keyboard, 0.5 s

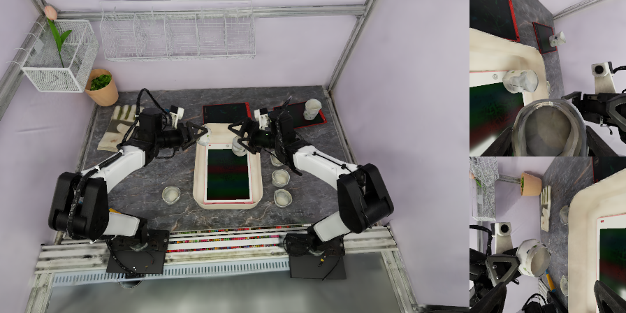R 22 712 499, -84 36 40, 39 92 0, 88. L -104 722 502, 83 38 41, 47 -88 -12, 61. Camera 916, 2 87 50, 100 -2 0

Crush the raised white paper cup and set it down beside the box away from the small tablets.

R> d2 f12 w6 i1 q2 l19 L> a44 f26 s3 i1 e1 j20 x3
